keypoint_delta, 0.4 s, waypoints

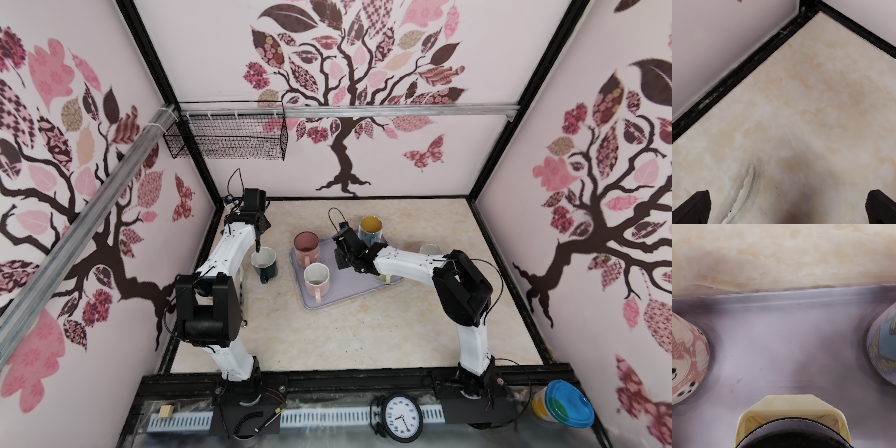R 36 803 540, -20 75 63, 96 1 29, 43. L -306 698 563, -48 72 50, 72 1 69, 93. Camera 877, 0 76 64, 100 0 0

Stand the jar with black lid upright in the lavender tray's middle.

R501525501485508487527504501 L501500500503500503496500497
